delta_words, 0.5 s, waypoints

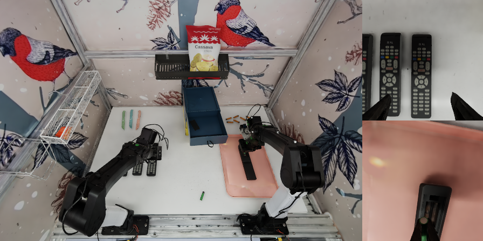R 346 826 475, -4 98 20, 99 1 14, 9. L -166 774 423, -1 89 45, 100 1 0, 79. Camera 880, -1 77 64, 100 1 0

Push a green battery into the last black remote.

R right 13 up 6 away 29 tipaway 3 cw 6 close 9 L up 1 away 1 tipaway 0 open 1
